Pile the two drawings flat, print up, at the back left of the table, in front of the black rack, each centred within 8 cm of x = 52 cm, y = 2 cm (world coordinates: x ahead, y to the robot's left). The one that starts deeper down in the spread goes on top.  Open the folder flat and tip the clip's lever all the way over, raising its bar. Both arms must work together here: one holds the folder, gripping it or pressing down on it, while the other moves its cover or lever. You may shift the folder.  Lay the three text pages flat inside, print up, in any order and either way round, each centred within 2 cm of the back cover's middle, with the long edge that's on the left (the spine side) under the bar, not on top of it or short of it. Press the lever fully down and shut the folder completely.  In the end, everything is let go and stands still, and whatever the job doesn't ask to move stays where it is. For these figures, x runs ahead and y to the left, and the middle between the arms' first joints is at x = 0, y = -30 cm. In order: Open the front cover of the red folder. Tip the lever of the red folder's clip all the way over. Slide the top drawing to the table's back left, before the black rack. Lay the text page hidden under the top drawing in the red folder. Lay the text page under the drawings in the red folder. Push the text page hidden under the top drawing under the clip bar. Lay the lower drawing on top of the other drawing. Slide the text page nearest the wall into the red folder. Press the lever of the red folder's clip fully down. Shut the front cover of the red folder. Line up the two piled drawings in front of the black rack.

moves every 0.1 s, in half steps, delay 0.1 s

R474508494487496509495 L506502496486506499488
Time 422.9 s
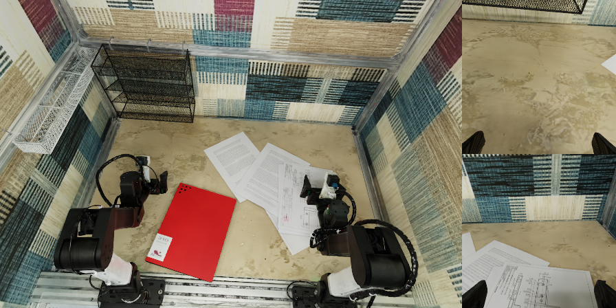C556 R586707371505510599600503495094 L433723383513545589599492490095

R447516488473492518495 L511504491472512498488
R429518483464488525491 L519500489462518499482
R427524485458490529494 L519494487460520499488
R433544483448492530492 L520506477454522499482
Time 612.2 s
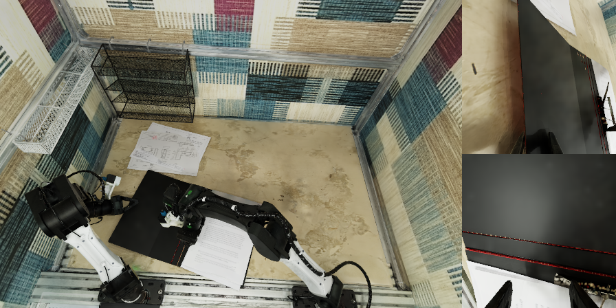C556 R470737323484596478526526593050 L417738358577548542562426472018

hold
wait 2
R504480504500500502500
R505458510
R513436543499500508500
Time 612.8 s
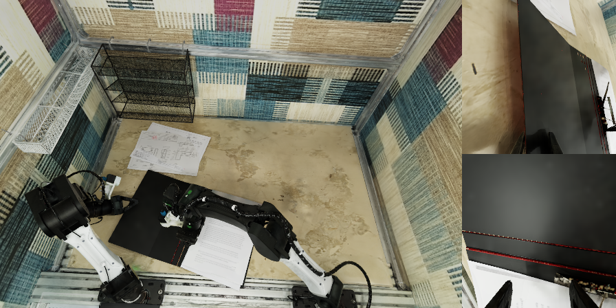C556 R470736323485596477526526593050 L417738358577548542562426472018

R521420577497498512500
R531436596493498517500
R537462594491496517500
R537490570489492515500
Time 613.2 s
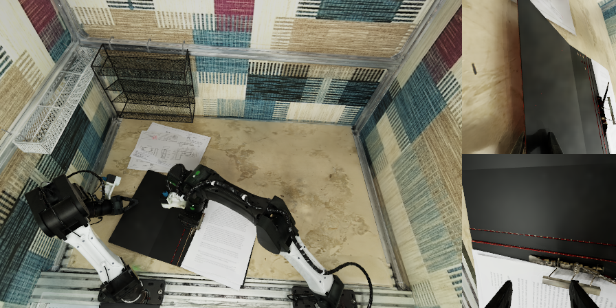C556 R472724340474595480526526593050 L417738358577548542562426472018

R528504558489488517500
R518504555491488519500
R509498549493488521500
R507510538495490516500
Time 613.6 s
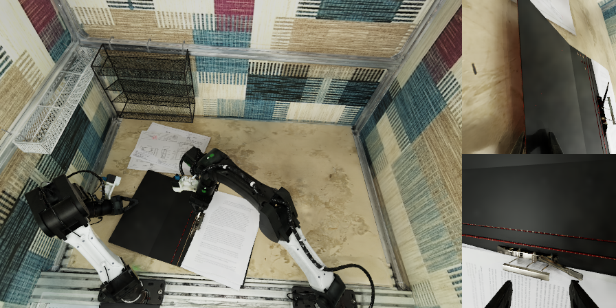C556 R477725351469592477523530593050 L417738358577548542562426472018

R508520526495492510500
R503520508494494506500
R496522500494494504500
R494520494496494502500
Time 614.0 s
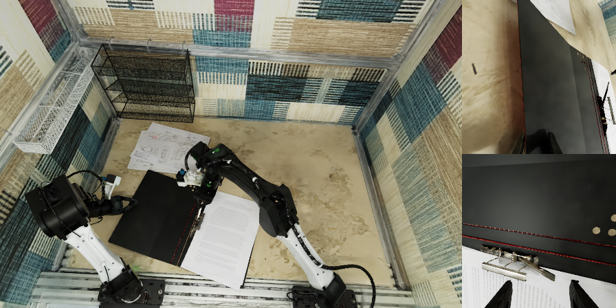C556 R478729355468591475521532592050 L417738358577548542562426472018

R494518494
R494512494496496502500
R494514496
R494518494496498500500
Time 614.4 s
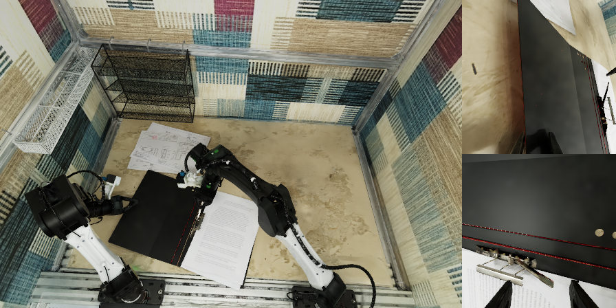C556 R478731355469591475520533592050 L417738358577548542562426472018

R495520492
R496520494496498498500
R496516496
R496512496
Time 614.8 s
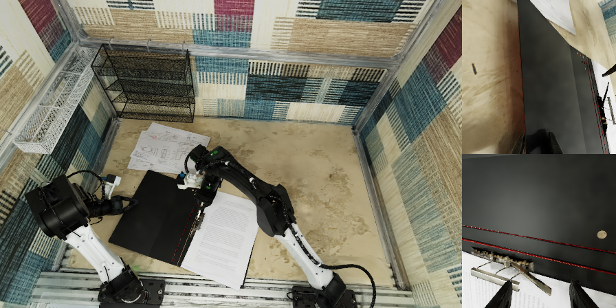C556 R478733355469592474521533592050 L417738358577548542562426472018

R500506494
R498500494
R498498494
R498498494
R498498494
R498498496
R500498496
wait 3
R495500488
R493500480
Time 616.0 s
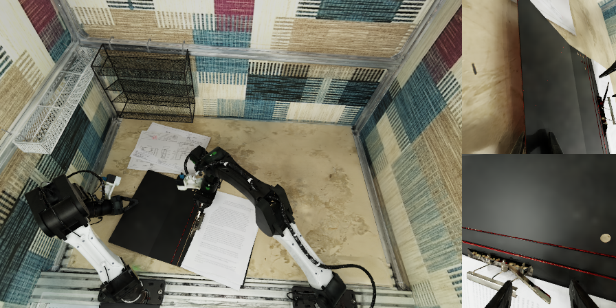C556 R478735354470591472521534592050 L417738358577548542562426472018

R490498475
R484482477504500506500
R483468481507500508500
R481468479506500506500
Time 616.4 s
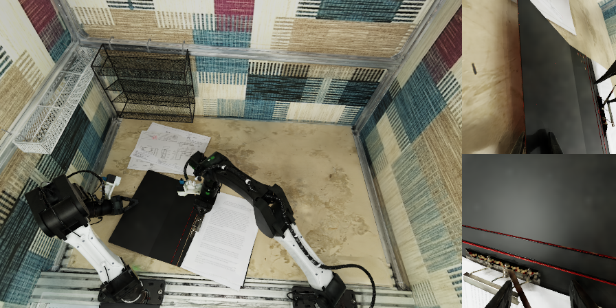C556 R478739349473591469520536591050 L417738358577548542562426472018

R481460487507502508500
R485454493507504508500
R490448497507506508500
R490442497507506508500
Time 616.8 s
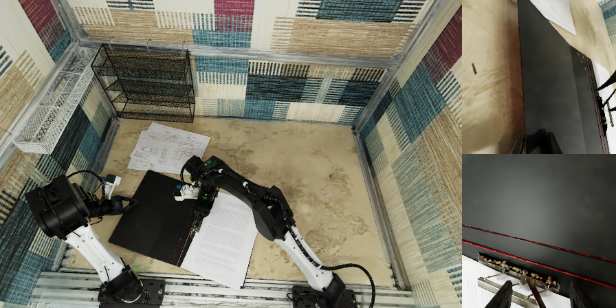C556 R477738346473591469519536591050 L417738358577548542562426472018

R489440493507504508500
R489442491506504506500
R491444487504504506500
R493446484504504504500
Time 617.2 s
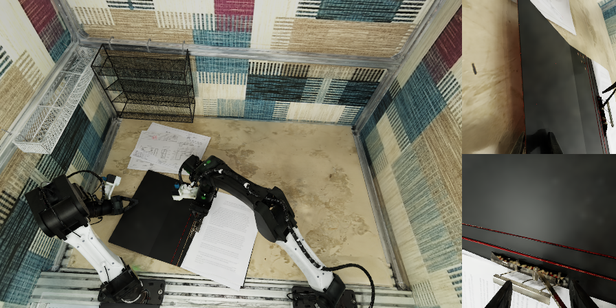C556 R475734345472591470519536592050 L417738358577548542562426472018

R497452490504504504500
R500458496504504504500
R500464500504504504500
R502466504504504504500
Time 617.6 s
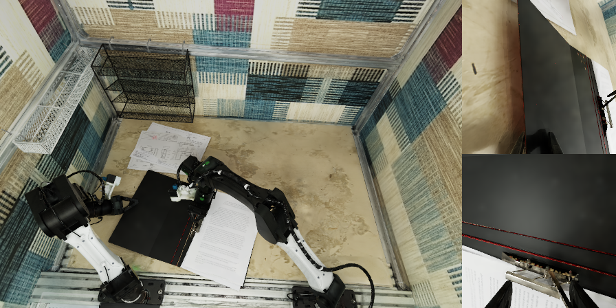C556 R474732343472591470519536592050 L417738358577548542562426472018

R500466504504504504500
R502466504504504504500
R500468504504504504500
R500478504
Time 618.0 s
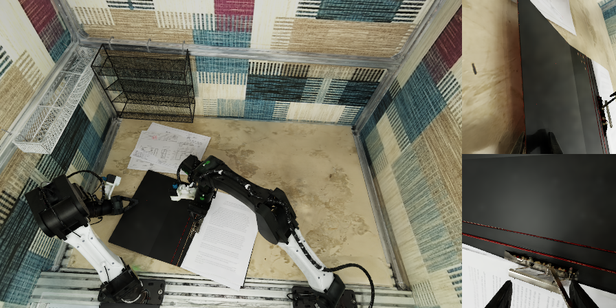C556 R474729343471591472519535592050 L417738358577548542562426472018

R500492504
R502504502
R502510500
R502510500
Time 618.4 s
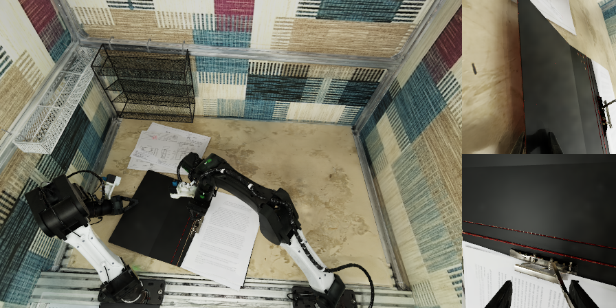C556 R474727343469591472520534592050 L417738358577548542562426472018

R500508502
R498504504
R498504502
R498504502
R498504502
R500504504
R498504504
R497498492502500496500
R495492480502500494500
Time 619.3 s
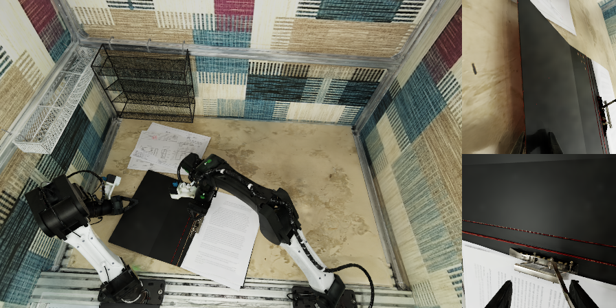C556 R475727343470591472520534592050 L417738358577548542562426472018

R494488472501500492500
R493484464499500490500
R495484460499500490500
R497484460497500492500
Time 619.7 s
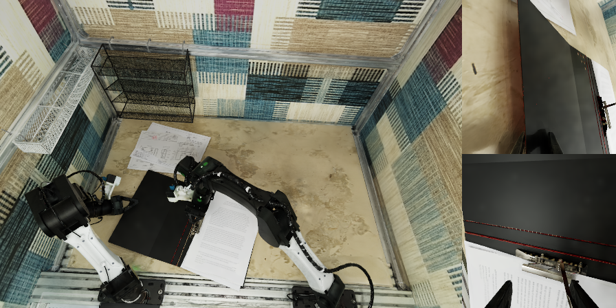C556 R473726339474593473521532592050 L417738358577548542562426472018

R497492458497502492500
R499492456498502494500
R499496456500502494500
R495494458
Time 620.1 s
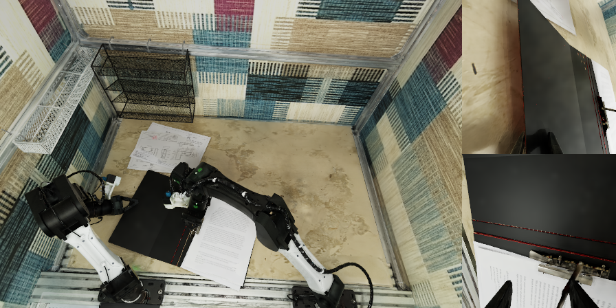C556 R472728332478593472522533592050 L417738358577548542562426472018

R489496465504502498500
R490498469
R490504473506502500500
R492508474
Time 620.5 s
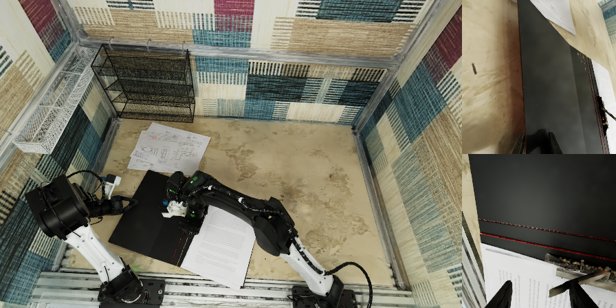C556 R471730326481594472523532592050 L417738358577548542562426472018

R491508481506502500500
R491508487506502502500
R491510489506502502500
R493512486
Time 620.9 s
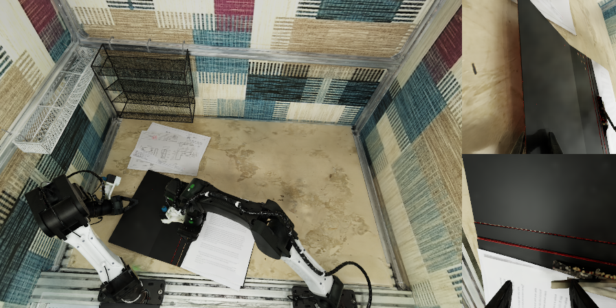C556 R471734324483595474524529592050 L417738358577548542562426472018

R493504490504502502500
R493500490
R493498490504500502500
R495504488
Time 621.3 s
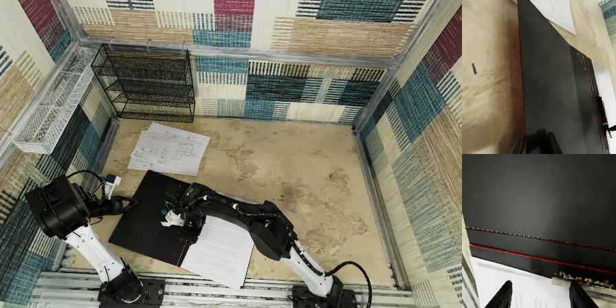C556 R470737323483596476526527593050 L417738358577548542562426472018

R495500488
R495506486
R495510486
R497512484
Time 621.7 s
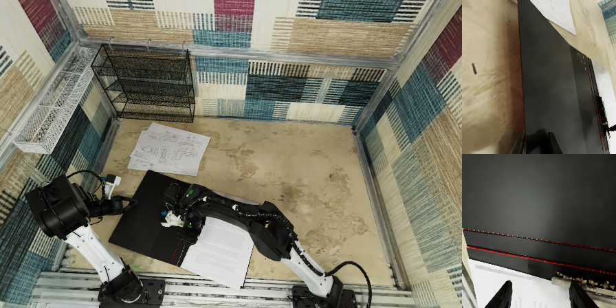C556 R470737323484596478526526593050 L417738358577548542562426472018

R497512484
R497512484
R497512484
R497512484
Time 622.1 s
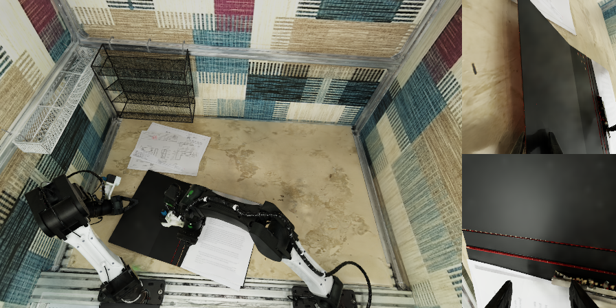C556 R470737323483596478526526593050 L417738358577548542562426472018

R497512484
R497512484
R497510486
R497510486
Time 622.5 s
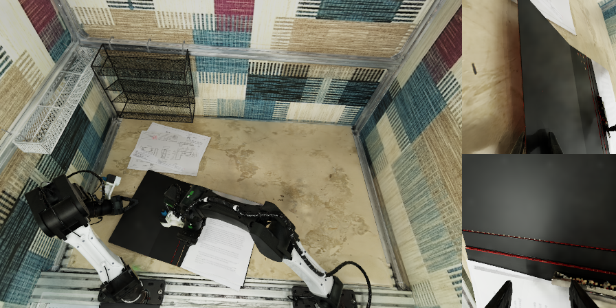C556 R470737323483596479526525593050 L417738358577548542562426472018

R499510486
R499510486
R497510486
R497510486
R499510486
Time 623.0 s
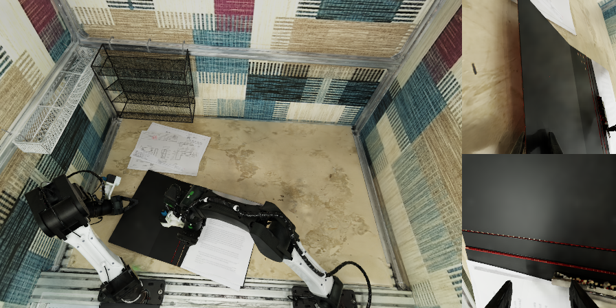C556 R470737323483596479526525593050 L417738358577548542562426472018

R499510486
R499510486
R497510486
R499510486 L502498498500484500500
R499510486 L502496496500468500500
R505472490494514500500 L504474496500470500500
R510432495490528505500 L504454502498480500500
R529414510488542507500 L507434508496490496500
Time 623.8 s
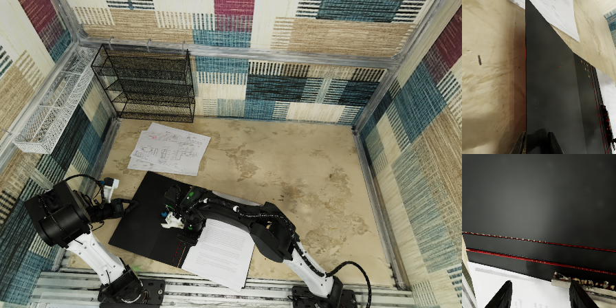C556 R471737322483596479530526592050 L417736357570550551567429478018

R548396523489548511500 L514420503496494494500
R565396538491550513500 L522410498495494490500
R572408555495552514500 L526404494493494488500
R556434552497542510500 L526420494491494487507
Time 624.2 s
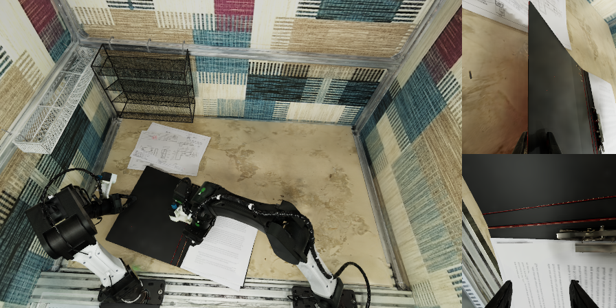C556 R478726322477594477545532583050 L418728358568551553570432476016

R553446546497540510500 L533420488489494485500
R555446544495540510500 L545418483487494481507
R553450536495534510500 L545426483487496481500
R555438546497538512500 L549422481489496481507
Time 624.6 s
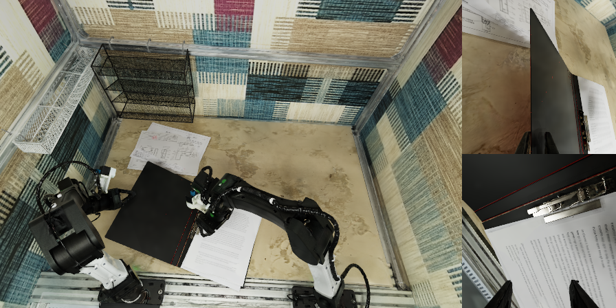C556 R488721327471593479560535572050 L421717357566552554571435475012

R560436550499540514500 L551422480487494481500
R553444540499534510500 L547430481487494483507
R557442542497536510500 L551430480489494489500
R561442542497538510500 L555434478490494497507
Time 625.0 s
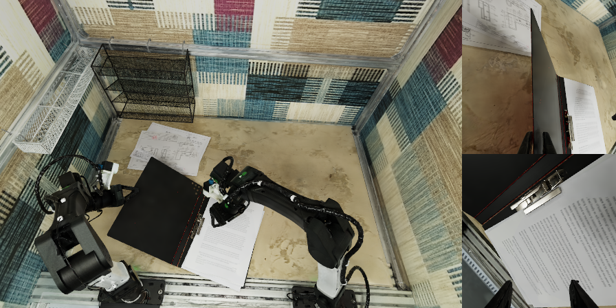C556 R497714333463591484571540558050 L427707356566552554572435475009

R557452536497534508500 L549444481492494497500
R561444542497538508500 L552444476492492501507
R561438544495542510500 L552450476492490505500
R562432548493548511500 L558452474493492511507
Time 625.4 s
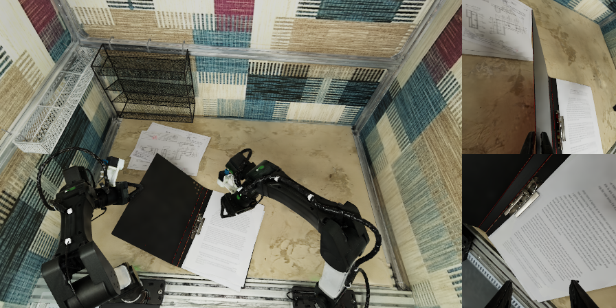C556 R504710337458590488578543545050 L433699354562556555576442472006

R556426550491552511500 L558454474495490514500
R534422550491552511500 L552464476495488516507
R516416553493552511500 L549466481497486518500
R496406558495552512500 L545470483497486520500
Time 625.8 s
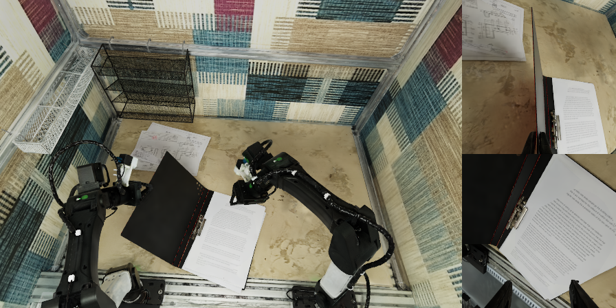C556 R511703344453588494585547523050 L443693350555562556583454469004

R486406561493554511500 L541470485500486522500
R480414564491556509495 L537470487502484522507
R477428566486556507495 L535472488504482524500
R491460549488544501500 L518480493501480514500
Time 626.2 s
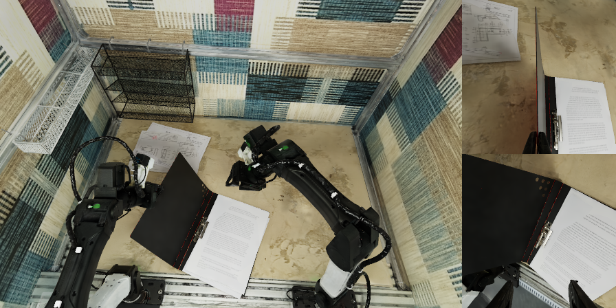C556 R507688352446584505584554502047 L453689348547567557588468465003

R491458549488544501500 L518482493501480516500
R488450551490546501500 L521484490503480520500
R491454549494538500500 L517484491503482516500
R502472534498528498500 L517488491503482518500
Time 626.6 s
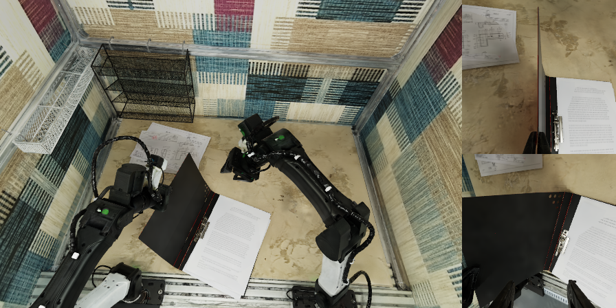C556 R501680360444582512580557481046 L462685345540569560590481462003

R517492517498518494500 L517492491502478522500
R519496517500512494500 L533490486506480530500
R515494519502508496500 L535492486506480532500
R514492521504506498500 L529500486508476533500
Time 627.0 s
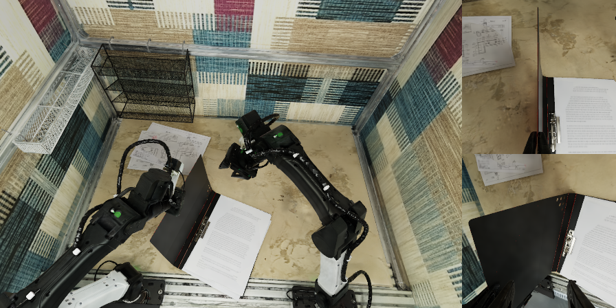C556 R502680359446584512580555475046 L469684343533570563592493461002

R509492517506506500500 L525506486509474535500
R509496511 L527510486509474537500
R509496509 L525514486511474539500
R505496508 L517520487511476537500
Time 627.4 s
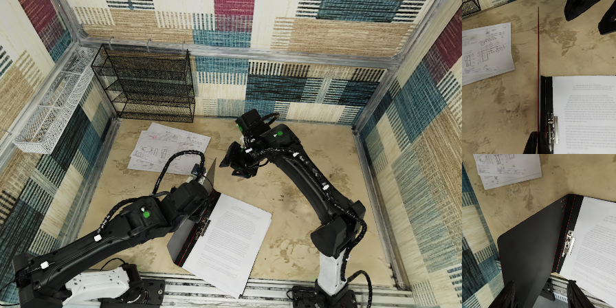C556 R502680361448584514580554474046 L481683340520571568591512461002

R502496504 L507522487508476533500
R500496500 L497522490506478530500
R500496498 L483518493504478522500
R500494498 L479518493503482520500
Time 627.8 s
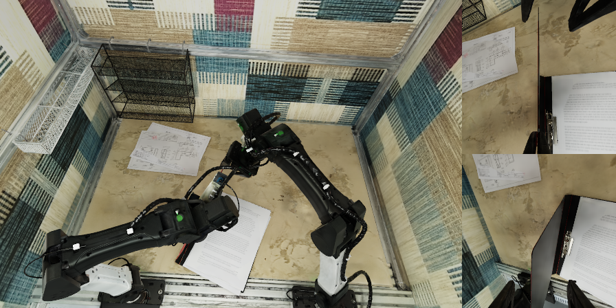C556 R503680362448584514580554474046 L489685338508568573589527464002

R500490498 L479518491501484518500
R500490498 L485518491501486518500
R502490496 L489518489499488518500
R502492496 L487516489499488518500
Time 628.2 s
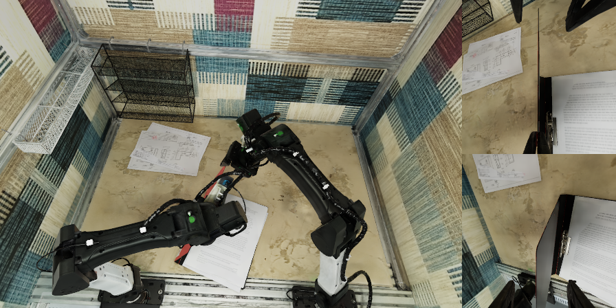C556 R503680362448584515580554474046 L491686338502566575588534468002

R500494498 L487516489499488518500
R500498498 L487516489499488516500
L481514491499490514500
L477510494499490510500
